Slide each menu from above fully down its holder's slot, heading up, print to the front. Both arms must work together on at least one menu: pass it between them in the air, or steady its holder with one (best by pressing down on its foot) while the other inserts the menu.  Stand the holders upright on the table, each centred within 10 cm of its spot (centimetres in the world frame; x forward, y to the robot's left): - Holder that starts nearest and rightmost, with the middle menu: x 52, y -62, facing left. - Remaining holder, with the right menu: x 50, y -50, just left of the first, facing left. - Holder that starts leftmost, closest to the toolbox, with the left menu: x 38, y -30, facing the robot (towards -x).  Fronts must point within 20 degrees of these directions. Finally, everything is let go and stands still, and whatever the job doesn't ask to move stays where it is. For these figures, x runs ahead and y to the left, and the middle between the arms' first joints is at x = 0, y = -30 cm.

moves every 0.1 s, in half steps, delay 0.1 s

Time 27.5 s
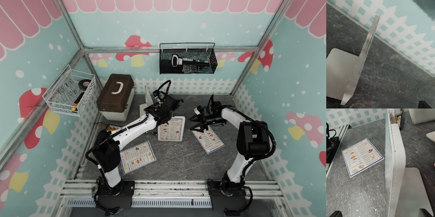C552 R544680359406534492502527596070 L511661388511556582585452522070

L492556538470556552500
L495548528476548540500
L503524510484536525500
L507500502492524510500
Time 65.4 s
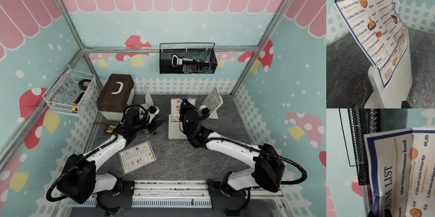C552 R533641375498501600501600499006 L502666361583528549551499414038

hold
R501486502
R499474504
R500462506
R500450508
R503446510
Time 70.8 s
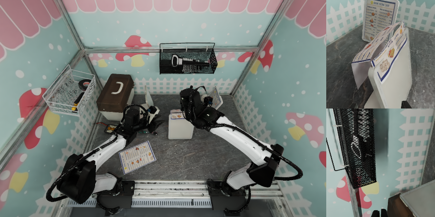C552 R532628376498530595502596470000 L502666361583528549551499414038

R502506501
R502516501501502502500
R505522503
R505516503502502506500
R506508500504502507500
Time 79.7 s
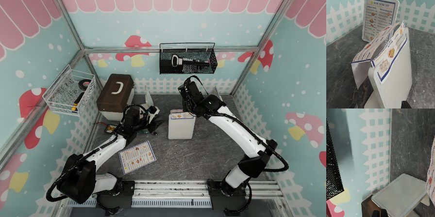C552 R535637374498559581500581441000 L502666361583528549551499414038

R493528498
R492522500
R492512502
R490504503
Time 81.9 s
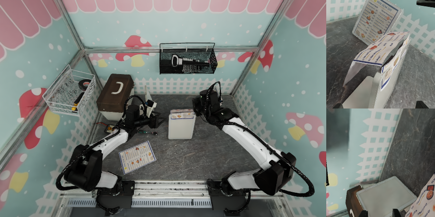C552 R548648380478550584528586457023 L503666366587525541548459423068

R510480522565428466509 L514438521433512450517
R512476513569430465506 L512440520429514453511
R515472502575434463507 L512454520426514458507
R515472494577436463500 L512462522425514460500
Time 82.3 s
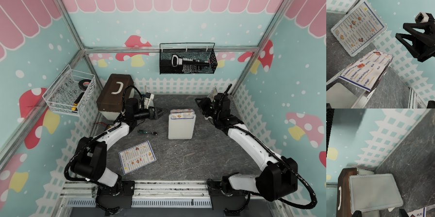C552 R556654383457535583553585493035 L505658372594515531530423444087

R516474481578440460500 L515480523422512465500
R517476472580442460500 L513494525419508470500
R519478462582444457500 L514508527418504474500
R521482455584446457500 L514518529420500478500
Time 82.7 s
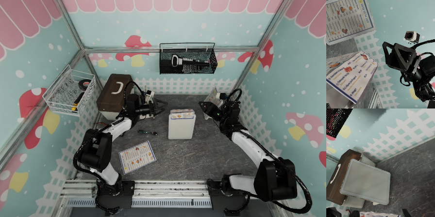C552 R562657380441520578564571530037 L508658376597510523515404478088

R521488447583448455500 L515532531418498481500
R521494438583450455500 L517542533419494483500
R521504432583452453500 L519552532419492485500
R522514428580454451500 L519556532420490487500
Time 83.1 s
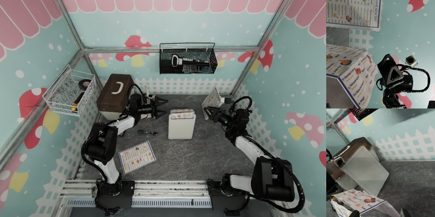C552 R568658373430508571566545561037 L509664380597511522508401514088

R516516436569460456500 L518550528431488490500
R510514444558466463500 L513566524430488494500
R501506465539474477500 L507572517440490500500
R499504480523482485500 L502570514451490503500
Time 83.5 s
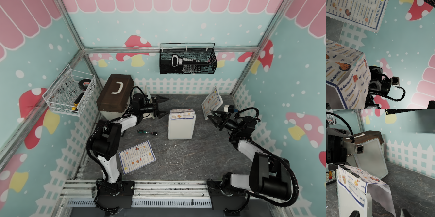C552 R571660365420502560559510580037 L512666383597509521501407537088

R500504492511490493500 L500540506471494502500
R501506498503496497500 L499522504484494502500
R504506501 L499522502488496503500
R507508502 L499522502488496503500
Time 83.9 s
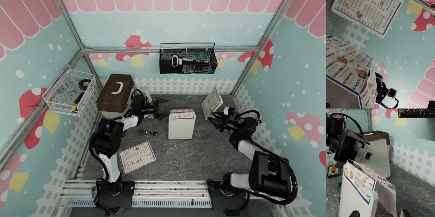C552 R570659362417501555555501583037 L512670384597512522500412548088

R507508504 L499520502490496503500
R505508503 L500518500492498502500
R501504502 L500516500
L500512500
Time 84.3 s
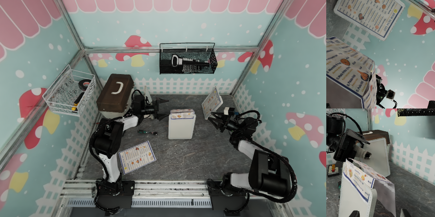C552 R571660363417501555555501583037 L512672384596514523500414551088

L499506498
hold
hold
hold
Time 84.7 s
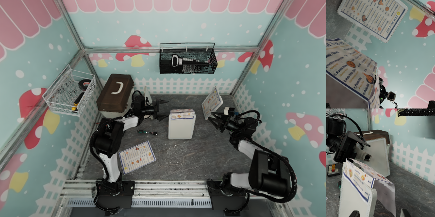C552 R571660363417501555555501583037 L512673384596514523500415553088

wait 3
L513496501
L525498501
L535496501
L542496501
L532490510504500499490
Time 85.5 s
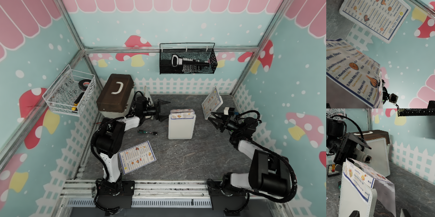C552 R571660363417501555555501583037 L516675383596516522502416554088

L522484519505498496490
L514484527507498496480
L514488529507498496485
L515492531507500496475
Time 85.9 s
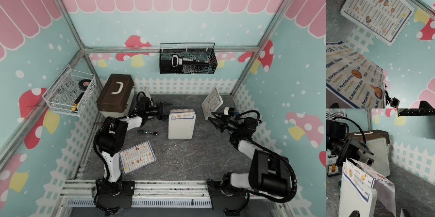C552 R571661363417501555555502583037 L518677385596517523502416555068

L513490534507500496482
L511488534509500495475
L511486532509500495484
L507484527509500495492
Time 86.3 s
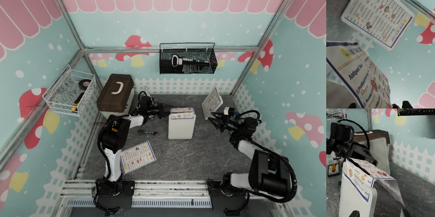C552 R571661363417501555555502583037 L520679389596517523502417555036

L505484526509500495486
L503482526509500495486
L503482526509500495493
L503484526509502495491
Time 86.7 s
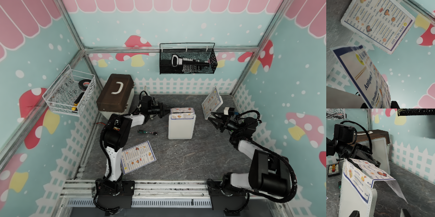C552 R571661363417501555555502583037 L521681391596517523502417555018

L502486524509502495491
L501484520509502495500
L498482517507502496500
L498480515508502498500
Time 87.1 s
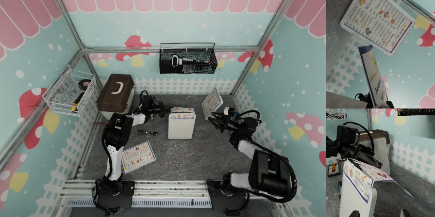C552 R571661363417501555555502583037 L521682393596517522502416555009

L498480515508500498500
L495484514508500498500
L495486512508500498500
L497488511506500498500
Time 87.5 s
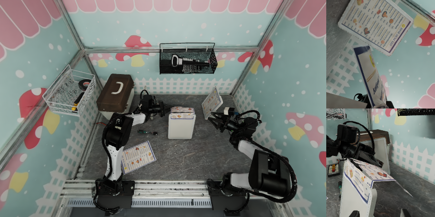C552 R571661363417501555555502583037 L522681393596516523501416554009

L498492507
L499496504
hold
hold
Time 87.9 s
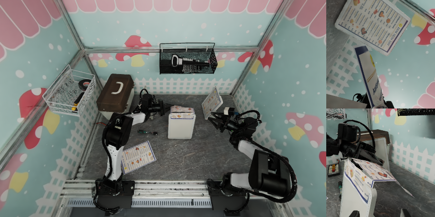C552 R571661363417501555555502583037 L521680394596515523501415553009

hold
hold
hold
hold
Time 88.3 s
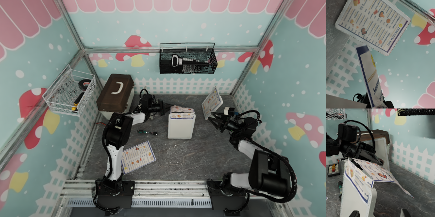C552 R571661363417501555555502583037 L521680395596515523501415552009

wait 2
L501500504
L500502506
L500504508
L500506506
L499506504500500500495
L499504502500500500495
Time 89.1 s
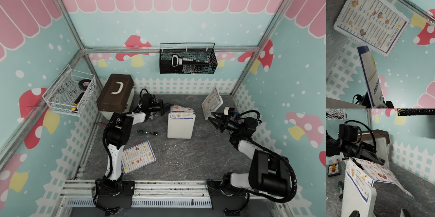C552 R571661363417501555555502583037 L521680396596515523501414552008

L498502501500500500495
L498502501500500500495
L498502501500500500495
L498502501500500500508
hold
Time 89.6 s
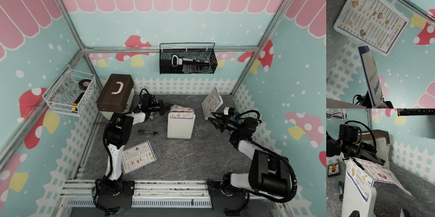C552 R571661363417501555555502583037 L521680396596514523501414551008

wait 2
L501496504494500500500
L502488506490500501500
L500482508486500502500
L500480506482500501500
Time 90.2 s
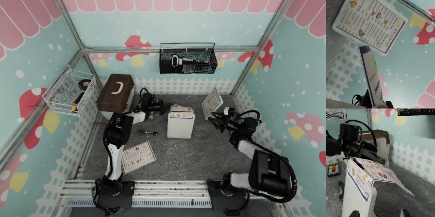C552 R571661363417501555555502583037 L521678397596514523500414551008

L500480500482500501500
L501478498486500502500
L501472496492500500500
L500460494496500501500
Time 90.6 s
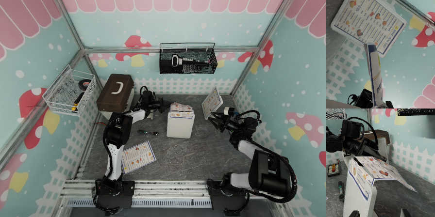C552 R571661363417501555555502583037 L521677398596516522501417556008

L500452492504502499500
L500442492510502499500
L499434490520502499500
L499426488527502499500
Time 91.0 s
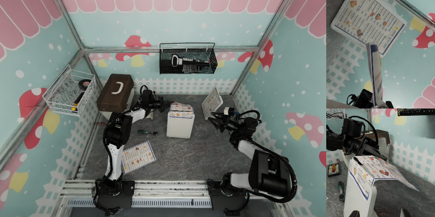C552 R571661363417501555555502583037 L521676399596517522502417556008

L500420485534502497500
L500418484539502498500
L502418483545502496500
L501420481549502497500
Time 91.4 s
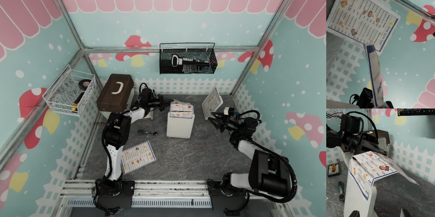C552 R571661363417501555555502583037 L521671399596514523503411545008

L501424479551500497500
L502428477553500498500
L501432475557500497500
L503430474564500497500
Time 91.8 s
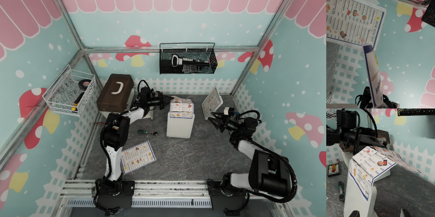C552 R571661363417501555555502583037 L521665398597509524503403525008

L502430470567500496500
L504426468571500495500
L503424466575502494500
L503422466577500494500
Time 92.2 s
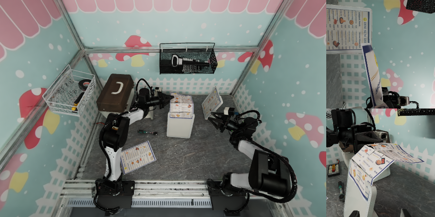C552 R571661363417501555555502583037 L520660397597501526502400494008

L502424462576502492500
L503428458576502492500
L502430454579502493500
L503436451579502493500
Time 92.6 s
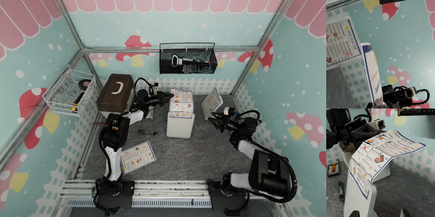C552 R571661363417501555555502583037 L520654396596490525500408461008

L505442449577502494500
L506448447577504494500
L506458447575504494500
L508466446573504495500
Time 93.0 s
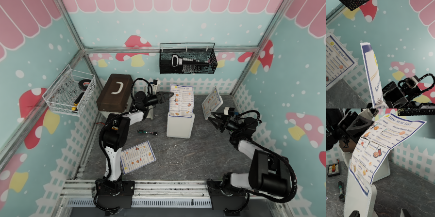C552 R571661363417501555555502583037 L519647392596480520498425434008

L509480450567504496500
L510490454562504498500
L511494456558504499500
L511494458556504499500
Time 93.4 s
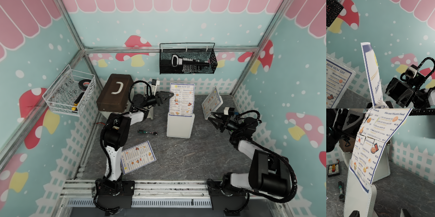C552 R571661363417501555555502583037 L518643388596473512497451413008

L511494464541504499500
L511496472525504500500
L513496480512504499500
L514498484504504501500
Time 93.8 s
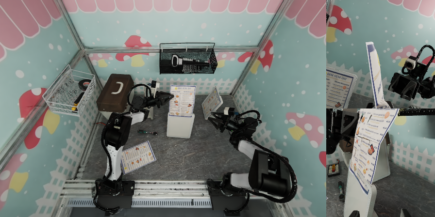C552 R571661363417501555555502583037 L518642385595471506497470405008

L513500488
L515500488
L512500491
L509500494
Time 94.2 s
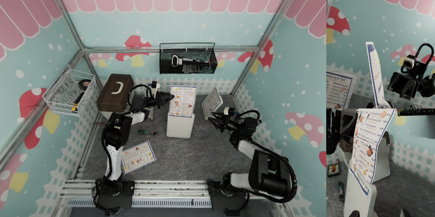C552 R571661363417501555555502583037 L519642383596471504496472404008

hold
hold
hold
hold
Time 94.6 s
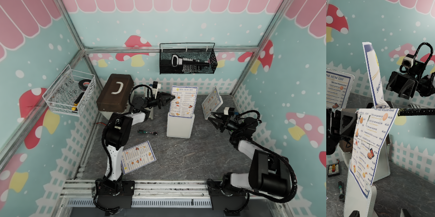C552 R571661363417501555555502583037 L520643383596471504495470405008

L499496498
L499496498
L499496498
L499496498
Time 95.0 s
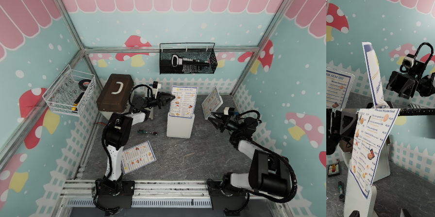C552 R571661363417501555555502583037 L520643383596472504495470405008

L496498495504500499500
L496502493508500498500
L494506491510500497500
L493512489512500499500
L493518489510500499500
L494524493506500500500
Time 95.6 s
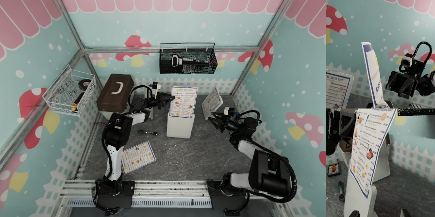C552 R571661363417501555555502583037 L520643382596471503495473404008

L496526495
L497530497
L498528499
L498528501
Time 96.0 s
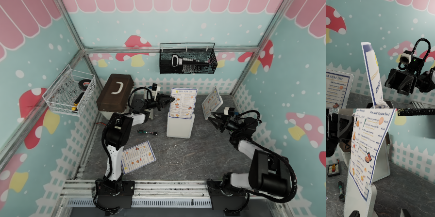C552 R571661363417501555555502583037 L519645381596471502495475403008

L498526501
L498524501
L498522501
L498518501
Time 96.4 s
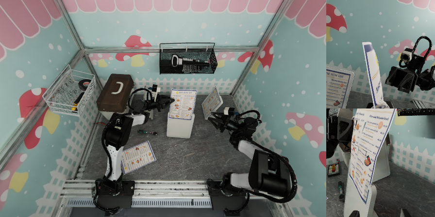C552 R571661363417501555555502583037 L519646380596471503495475403008

L498518501
L498516501
L498516501
L499514502
L499514502
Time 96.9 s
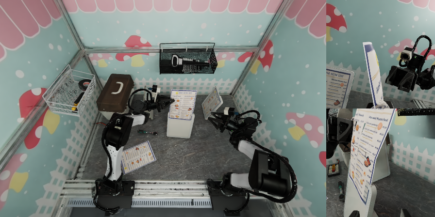C552 R571661363417501555555502583037 L519646380596471503495476403008

L499512504
L499508502
L499504502
hold
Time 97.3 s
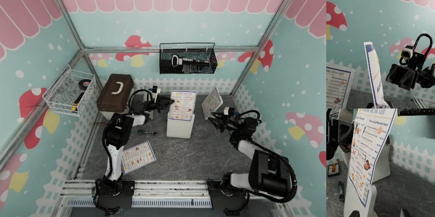C552 R571661363417501555555502583037 L519648380596472503495475403008

hold
L498500501500500500514
L500500500500500500506
hold
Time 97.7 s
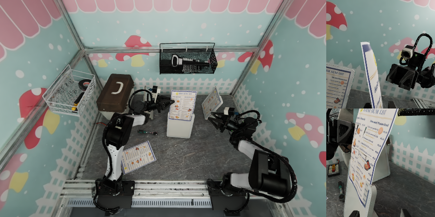C552 R571661363417501555555502583037 L519648380596472503495475403018

hold
hold
hold
hold
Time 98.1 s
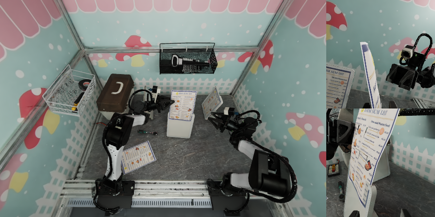C552 R571661363417501555555502583037 L519648380596472503495475403015

L500498500500504508500
L502498499501506518500
L502496499501510527500
L501482498504512530500
L498462494510512528500
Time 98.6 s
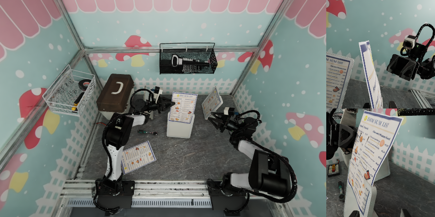C552 R571661363417501555555502583037 L521653381599483499494471404015

L496456493512512528500
L495464491510510520500
L496474493506506513500
L495482495502504506500
